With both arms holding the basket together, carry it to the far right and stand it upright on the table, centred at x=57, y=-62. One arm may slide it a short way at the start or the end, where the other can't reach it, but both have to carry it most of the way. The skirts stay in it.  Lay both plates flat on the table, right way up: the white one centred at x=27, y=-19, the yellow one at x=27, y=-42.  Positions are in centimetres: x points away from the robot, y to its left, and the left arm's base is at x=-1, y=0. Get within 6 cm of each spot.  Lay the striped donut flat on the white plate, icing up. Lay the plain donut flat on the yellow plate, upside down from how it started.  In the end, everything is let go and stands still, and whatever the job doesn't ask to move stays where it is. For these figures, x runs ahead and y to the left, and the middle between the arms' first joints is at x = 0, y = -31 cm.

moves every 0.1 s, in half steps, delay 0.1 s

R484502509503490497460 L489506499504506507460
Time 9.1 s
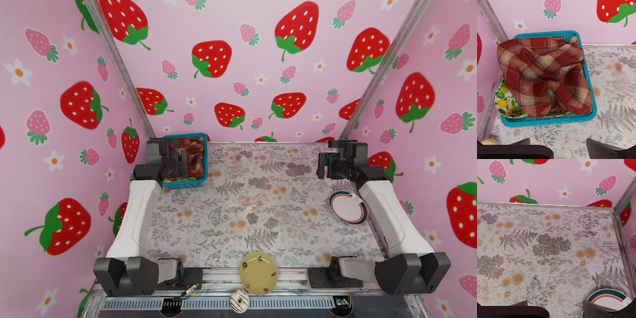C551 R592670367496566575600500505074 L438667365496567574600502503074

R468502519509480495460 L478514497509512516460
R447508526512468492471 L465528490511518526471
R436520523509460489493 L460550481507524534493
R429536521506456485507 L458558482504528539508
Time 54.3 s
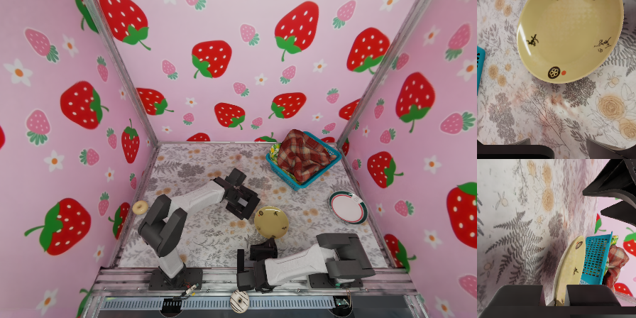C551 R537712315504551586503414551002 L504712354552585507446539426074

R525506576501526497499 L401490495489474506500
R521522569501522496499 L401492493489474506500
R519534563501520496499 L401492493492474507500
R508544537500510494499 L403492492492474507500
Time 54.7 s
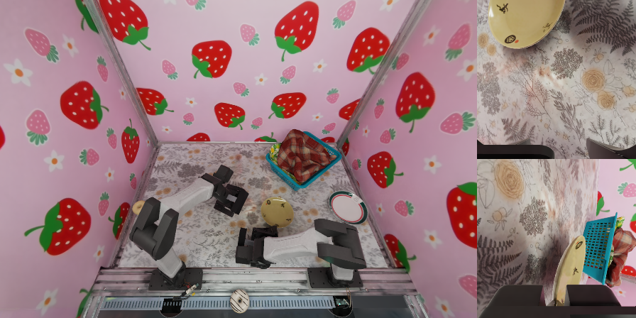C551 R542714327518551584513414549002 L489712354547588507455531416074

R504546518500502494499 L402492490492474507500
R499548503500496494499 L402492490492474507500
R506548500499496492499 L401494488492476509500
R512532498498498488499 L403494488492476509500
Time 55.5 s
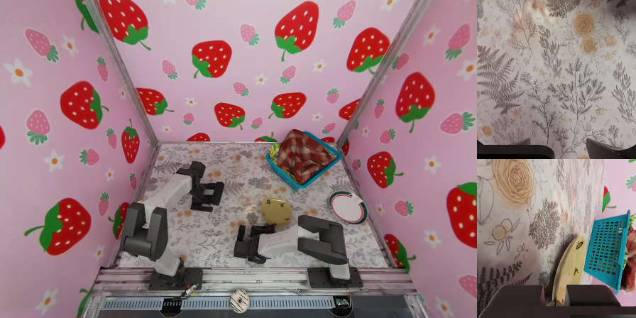C551 R542723331521549584514413547001 L461712353537593507478516404074

R507496496496498495527 L406488491497478509500
R507496496496498495521 L407486493497478509500
R503498497 L408484495499478509500
R503498497 L407484499499476511500
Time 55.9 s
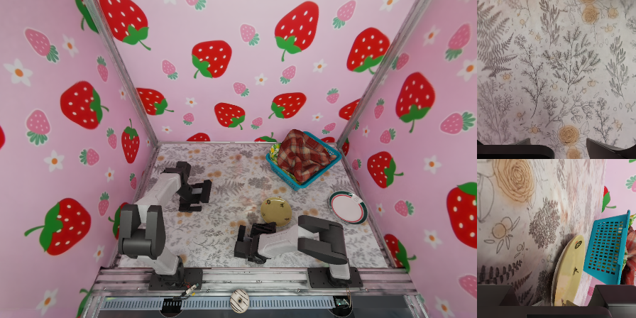C551 R542723331521549584513413547029 L444712351531595506493508401074

R503498497 L406488497499476511500
R503500497 L406490495497478509500
R503500497 L407494493495478510500
R503500497 L406496491493478511500
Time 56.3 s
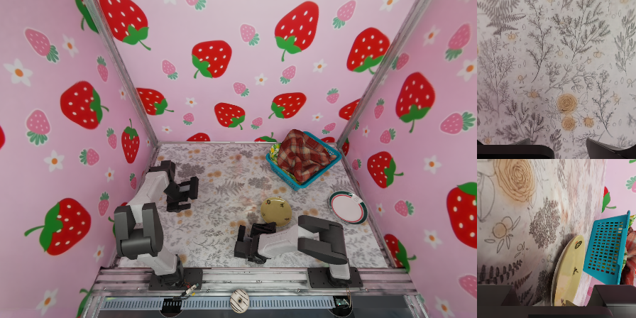C551 R542723331521549584513413547029 L432710350527596508505507400074

L408494490493478511500
L406494489495478510500
L406494489495478510500
L407494486495478510500
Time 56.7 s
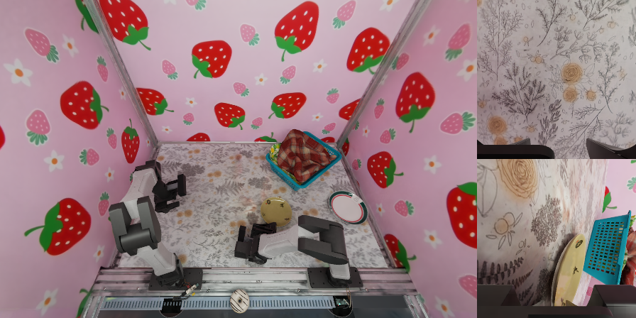C551 R543723331522549584511413548029 L415710349521598507520503402074

L406496484494478508500
L408494482494478508500
L408494482495478510500
L437494487496488508500
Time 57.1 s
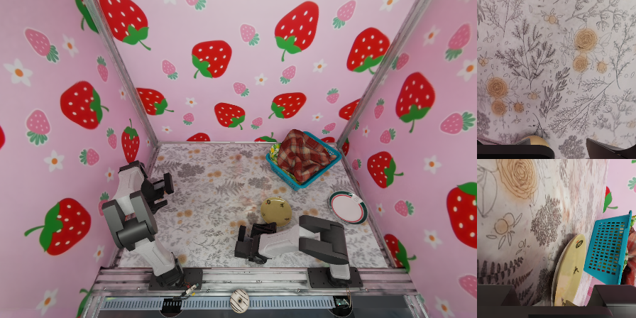C551 R543723331521550584512413549029 L401710347516598506533500406074

L443496487496488508500
L447496486496488506500
L442496483497486505500
L457496485497490503500
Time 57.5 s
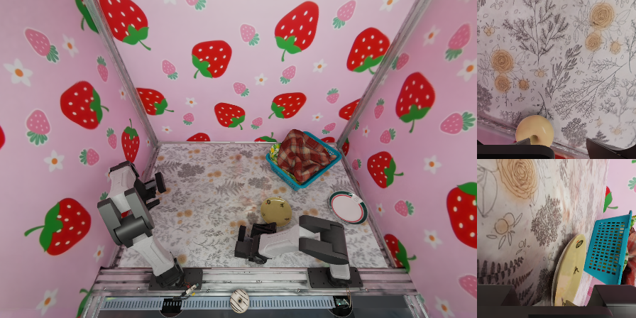C551 R543723331521550584512413549029 L392710346513599505540500409074

L466496486497492503500
L469496489499494503500
L467496490499492503500
L468496487499494503500
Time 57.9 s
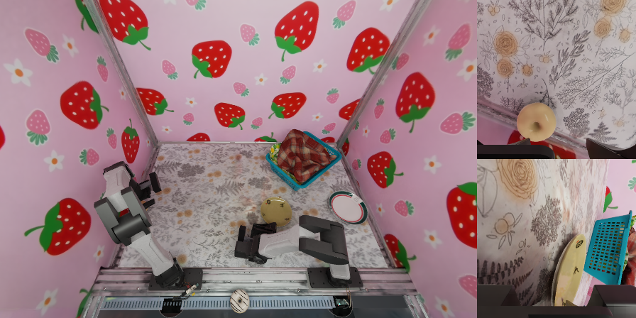C551 R543723331521550584512413549029 L386710345511599505544500410074

L473496490499494503500
L475496489499494503500
L475496489499494503500
L475498487499494503500
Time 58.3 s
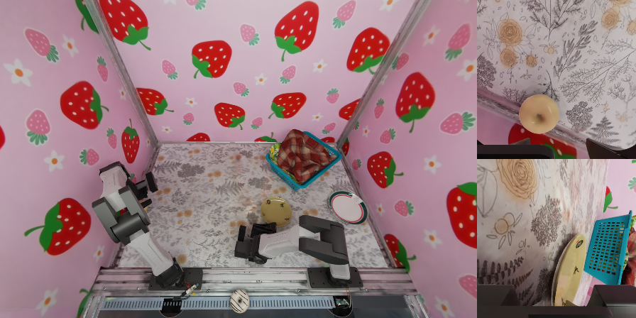C551 R543723331521550584512413549029 L383710344510599505547500412074

L481498487
L488498489
L491496492
L491496492
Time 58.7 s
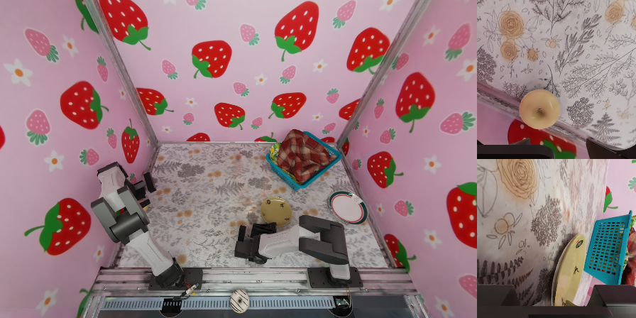C551 R543723331521550584512413549029 L381710344509600505548500412074

L492496494
L494496494
L494498494
L496498495
hold
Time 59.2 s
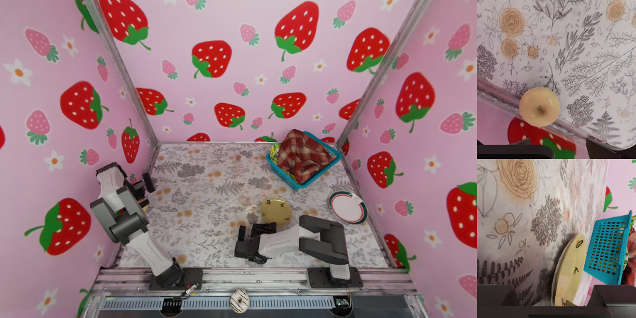C551 R543723331521550584512413549029 L380709343509600505549500413074

hold
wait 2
R496492487 L497496518
R491486472 L497492537
R480480458501502508500 L501504554
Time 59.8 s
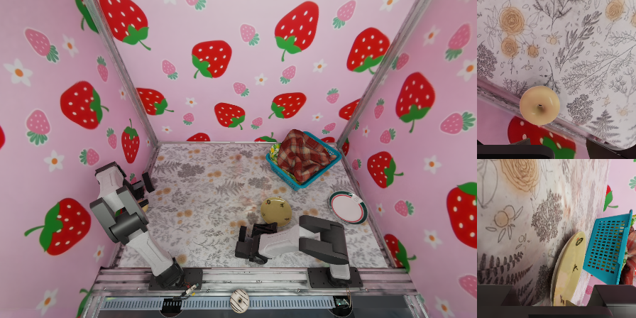C551 R545722330524550583508413549029 L379709344509600505549500413074

R461476452502502518500 L511518559
R462470454502504520500 L520542542
R467464456501506516500 L519556525
R472454471502506518500 L513544508
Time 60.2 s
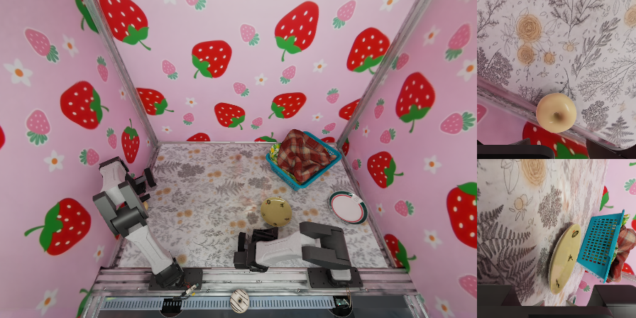C551 R543717323524549584504413550029 L379710351508600504548500412074

R472448486503506522500 L520536496494498496500
R477464495502504520500 L520526496494498496500
R478482497501502516500 L518522498
R482498497499502511500 L520538498
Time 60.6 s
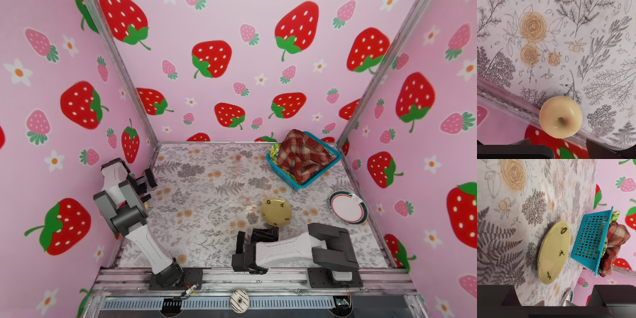C551 R542709320524549584509413548029 L379713352507600506549501413074

R484500497501502508500 L520554498
R484500497501500508500 L522556495494500496500
R484500497501500508500 L518550496494500496500
R486500496 L516542497
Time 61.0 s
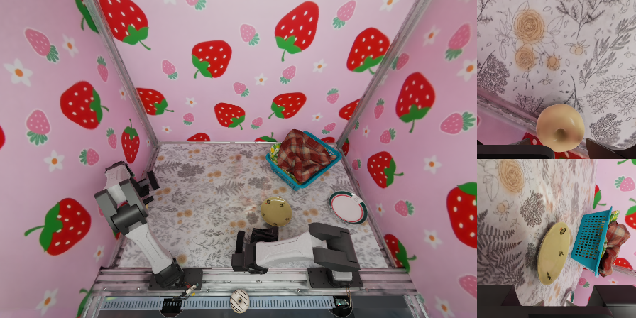C551 R541709320523549584510413548029 L379718352508600506549501413074

R489500497 L516536499
R495502497 L516528497
L516520497
L514514498
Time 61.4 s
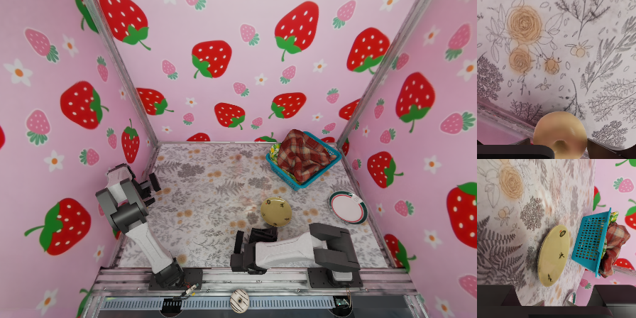C551 R540708320522550584513413548029 L380723352508600505549500413074

L514514498
L514512498497500499495
L514514498497500499495
L510510499497500499490
L508506498499500498490
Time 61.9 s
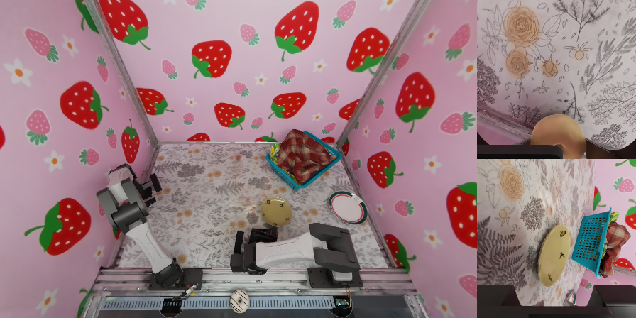C551 R540708320522550584513413548029 L381724352508600504549500413066

L504504499499500498490
L504504499499500498490
L502502499499500498495
L501502497499500498490
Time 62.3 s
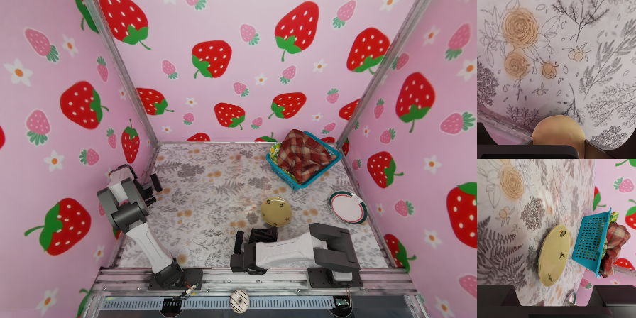C551 R540708320522550584513413548029 L381724352508600504549500413058

L501502497499500498495
L501502497500500500495
L501482497500500500495
L500468500500500500505
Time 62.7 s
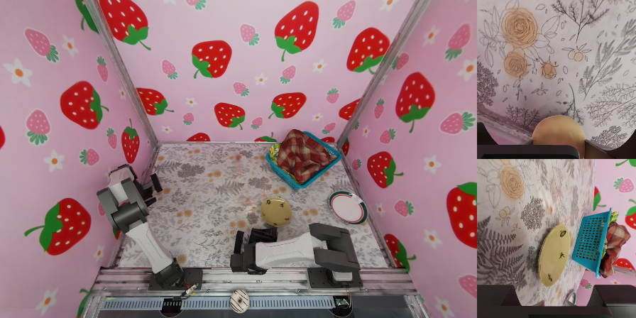C551 R540708320522550584513413548029 L381724352508600504549499413057

L497462503
L494454508
L489448516508500506500
L486444521511500507500
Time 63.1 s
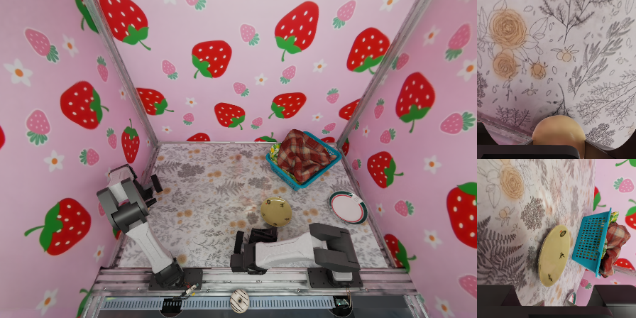C551 R540708320522550584513413548029 L383723349511599500549494413057

L484442522511500507500
L484442522511500507500
L484442522511500509500
L486444521513500508500
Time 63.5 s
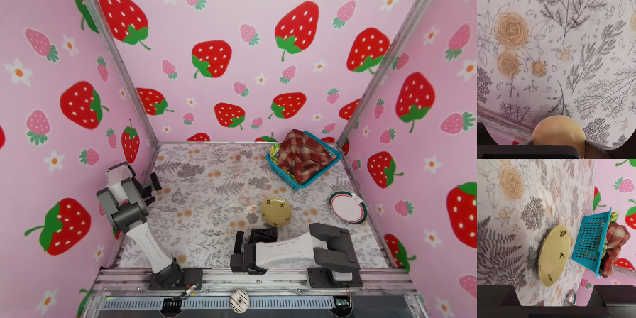C551 R540708320522550584513413548029 L383720350512599499549493413057

L487444519513500508500
L486446521513500508500
L486448521513500508500
L486452521513500508500
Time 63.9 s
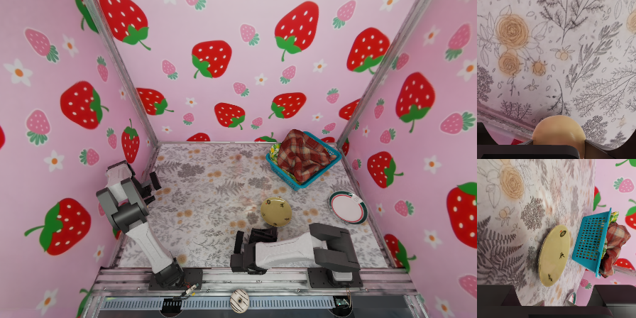C551 R540708320522550584513413548029 L383719349512599498549492413057

L485454520513500508500
L487454519513500508500
L487454519513500508500
L489460516511500509500
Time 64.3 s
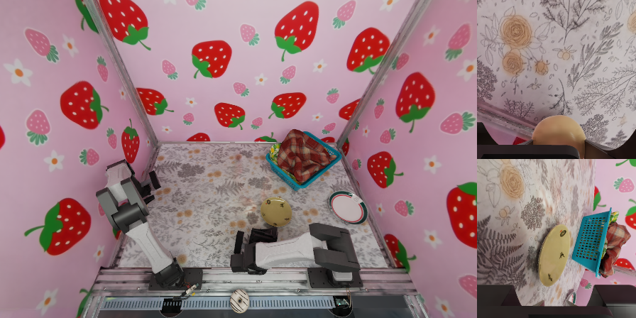C551 R540708320522550584513413548029 L382717350511599499549494413057

L491468511508500506500
L496484506
hold
hold
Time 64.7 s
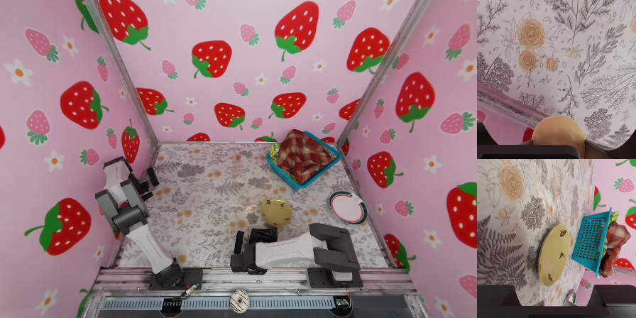C551 R540708320522550584513413548029 L381713352508600504549500413057

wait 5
R517500507497506499500
R535498512497514499500
R556498517496520501500
R573492524497528505500
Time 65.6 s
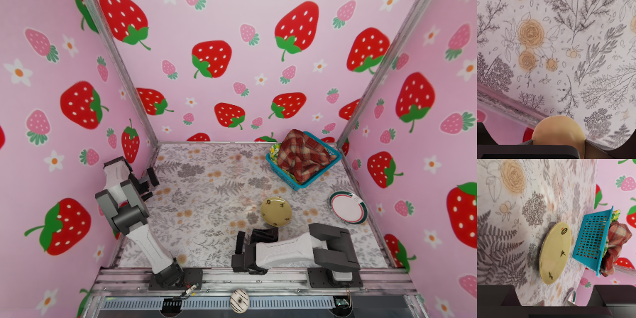C551 R542709320524550583511413549029 L381713352508600504549499413057

R582486526498532507500
R581484524501534508500
R581486522501534508500
R583488521501534508500
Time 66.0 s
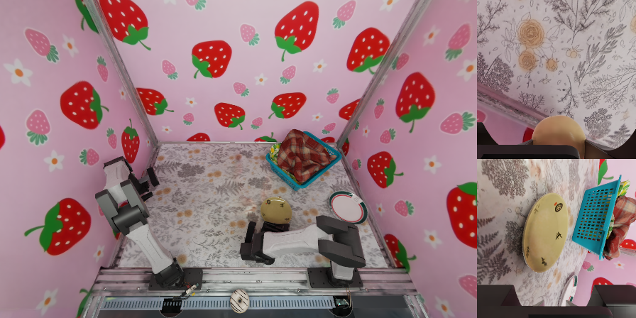C551 R554709323536551579517414548029 L381713352508600504549499413057

R585486521501534508500
R584486519502534508500
R583488517502534508500
R585488514502534506500
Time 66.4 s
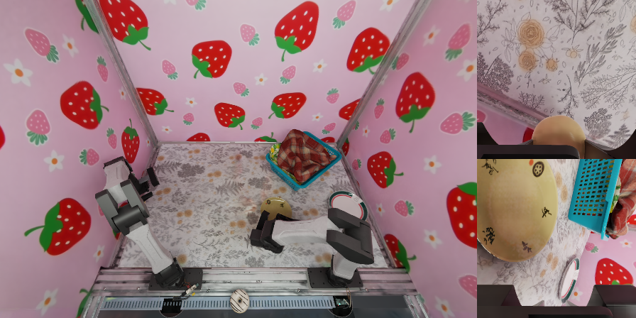C551 R567708327548551571525414545029 L381713352508600504549499413057

R585490514504536505500
R583490515504534505500
R583492515506532504500
R583490515505530503500
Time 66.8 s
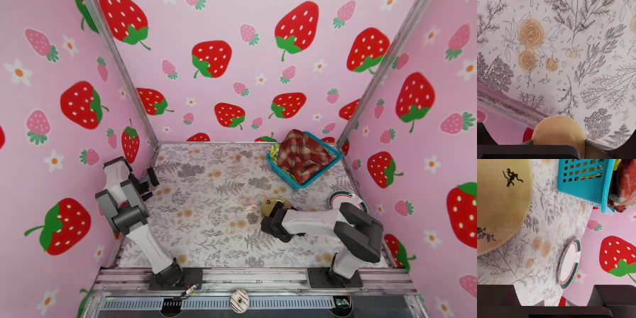C551 R583708329562552559536414537029 L381713352508600504549499413057

R583492515504528501500
R581494516503526497500
R559490512503516495500
R551494513503512495500
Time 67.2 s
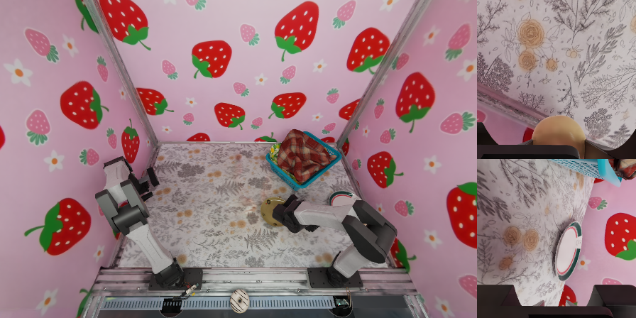C551 R596709330571552547543415530029 L381713352508600504549499413057

R545498515503508497500
R546498512503508495500
R541494510500506494500
R533494510500504494500
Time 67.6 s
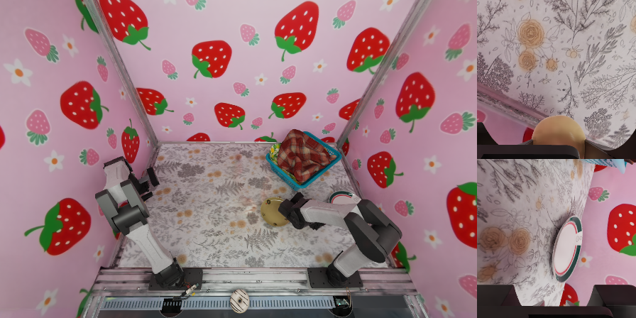C551 R602711332573552544544414526029 L381713352508600504549499413057

R527494510
R522496510
R522496510
R522498510
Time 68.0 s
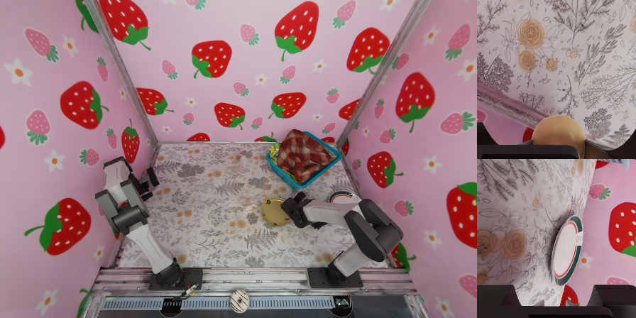C551 R604713334574551543544414526029 L381713352508600504549499413057

R521498508501500496500
R518494505
R515490501
R511486503
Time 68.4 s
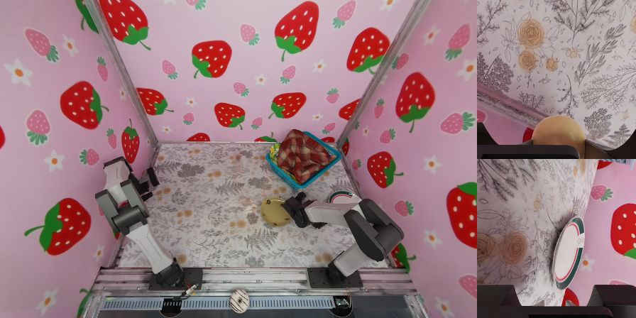C551 R606715334574551544544414527029 L381713352508600504549499413057

R510486505
R510488505
R509488503
R508488504
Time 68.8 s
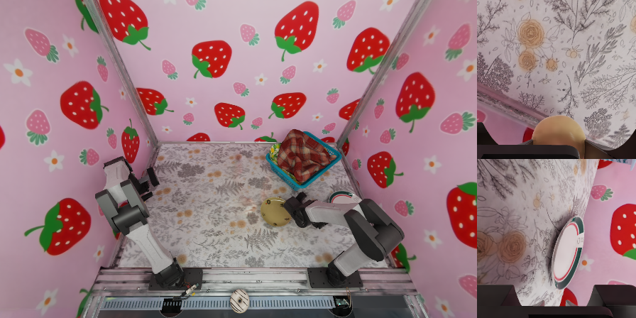C551 R607714335574551543543414528029 L381713352508600504549499413057

R505492503
R503496501
hold
hold
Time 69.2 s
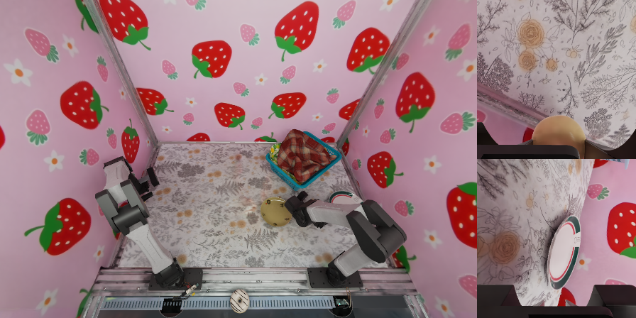C551 R607713335575550544542413526029 L381713352508600504549499413057

hold
R505510509
R512520517
R523528520
R532532515488498496500
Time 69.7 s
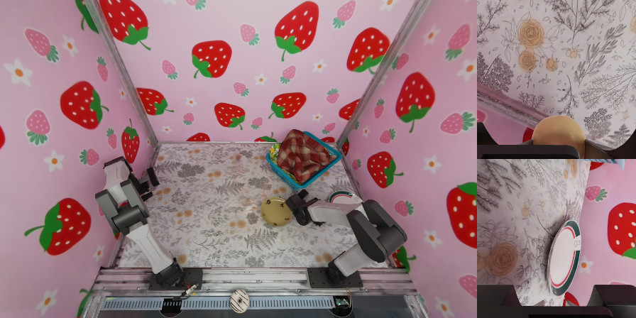C551 R608715338574550546546413520029 L381713352508600504549499413057

R534534508483496493500
R535534503480494492500
R530530503481494494500
R528528503481494494500
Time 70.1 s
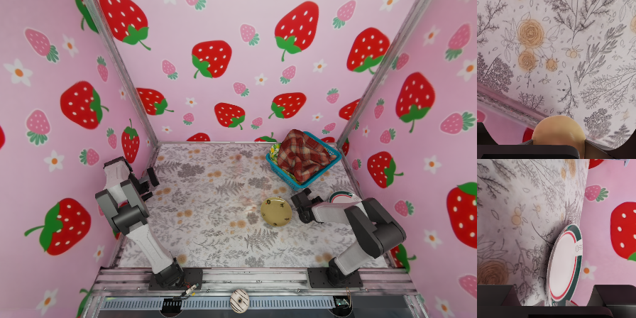C551 R613719342574548546546413518029 L381713352508600504549499413057

R527524504482494495500
R524524503482494497500
R522524503482494497500
R520524504483494499500
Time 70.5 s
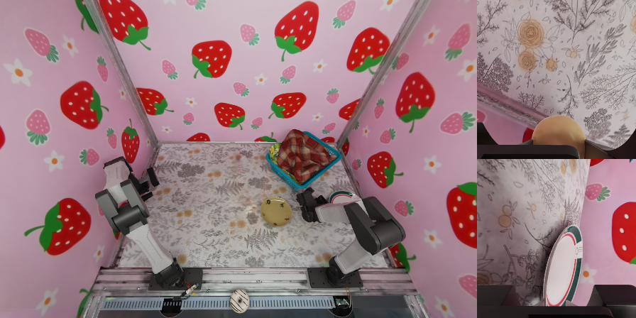C551 R618720344575548546544412519029 L381713352508600504549499413057

R520522502483494499500
R517520501485494499500
R510522499485494499500
R505524496487496500500
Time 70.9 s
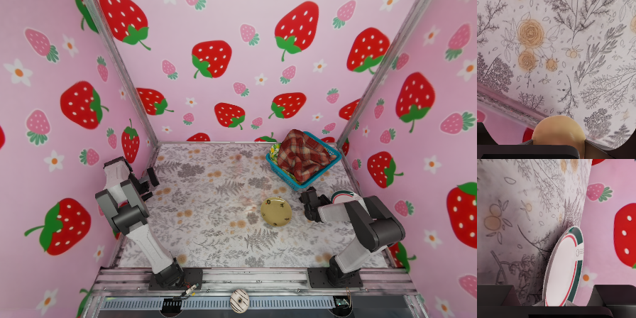C551 R621721346575548546544412521029 L381713352508600504549499413057

R500522494487496500472
R498520494490496501472
R498518494492498501487
R498514494492498501500
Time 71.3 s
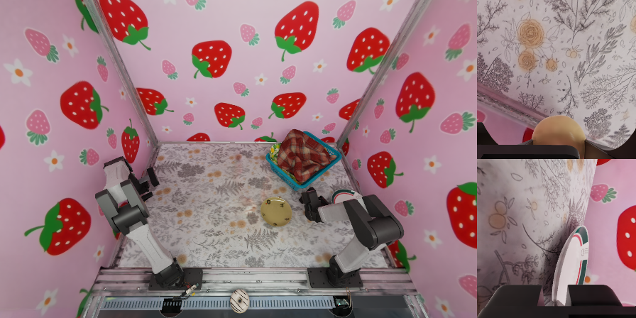C551 R621722346574549545544413523003 L381713352508600504549499413057

R501512496494500500500
R501508496
R499486498
R498464501
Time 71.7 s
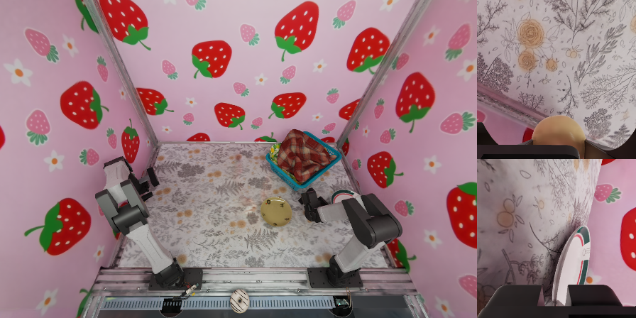C551 R621724345574551544543414526003 L381713352508600504549499413057

R498436507
R494414521513500502498
R494432525516500503498
R495452525516500503498
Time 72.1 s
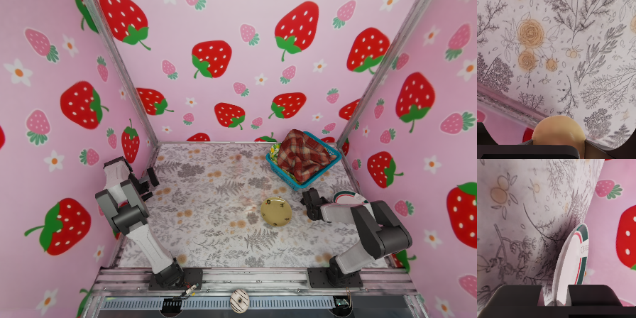C551 R622717342575553541542415532003 L381713352508600504549499413057

R495472518511500503498
R497476516511500501498
R497476516511500501498
R497476516511500501498
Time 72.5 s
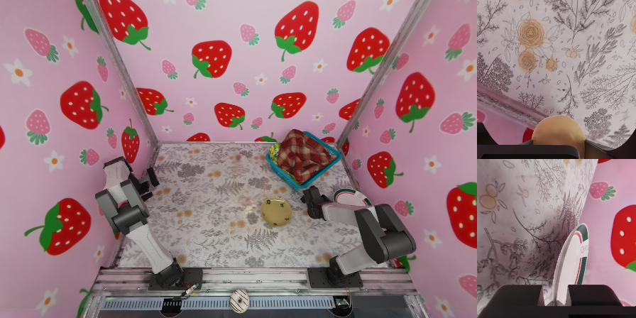C551 R621715343574552542543415530003 L381713352508600504549499413057

R499478515511500501498
R499484511506500500498
R499492504
R501496502
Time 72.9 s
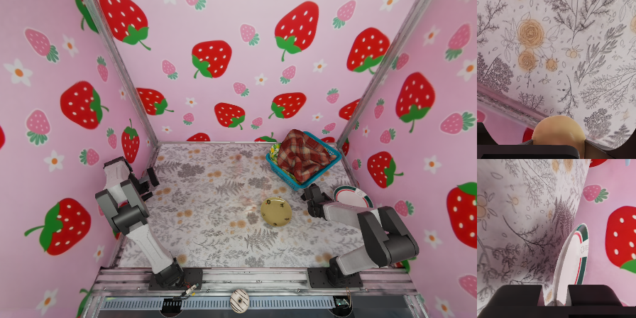C551 R621713345573551544544414527003 L381713352508600504549499413057

hold
hold
R484498490499494498498
R467496482499486498498
R446498469500476500498
